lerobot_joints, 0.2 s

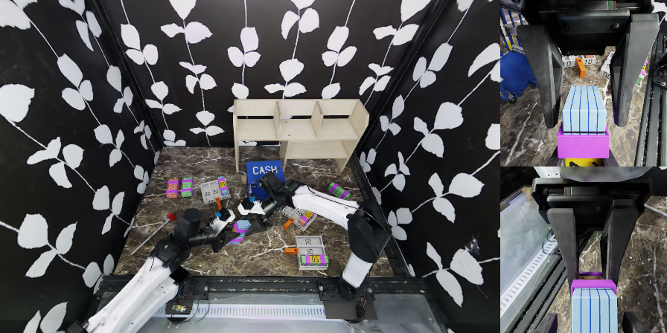R joints 46 102 76 -40 -60 -52, 171 72 172, -46 76 -46, 88 44 -18, 55. L joints -30 34 24 -23 35 10, 156 108 165, 33 -84 -44, -89 -43 15, 26. Camera -134 55 883, 64 0 -77, 1 -100 1
{"right_j1.pos": 45.9, "right_j2.pos": 102.3, "right_j3.pos": 75.7, "right_j4.pos": -39.8, "right_j5.pos": -59.8, "right_j6.pos": -51.8, "right_grip.pos": 59, "left_j1.pos": -29.8, "left_j2.pos": 33.6, "left_j3.pos": 24.2, "left_j4.pos": -22.9, "left_j5.pos": 34.9, "left_j6.pos": 10.3, "left_grip.pos": 28}

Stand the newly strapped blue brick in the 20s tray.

{"right_j1.pos": 41.7, "right_j2.pos": 102.3, "right_j3.pos": 85.1, "right_j4.pos": -54.4, "right_j5.pos": -61.3, "right_j6.pos": -59.2, "right_grip.pos": 60, "left_j1.pos": -29.8, "left_j2.pos": 33.6, "left_j3.pos": 24.2, "left_j4.pos": -22.9, "left_j5.pos": 34.9, "left_j6.pos": 10.3, "left_grip.pos": 11}
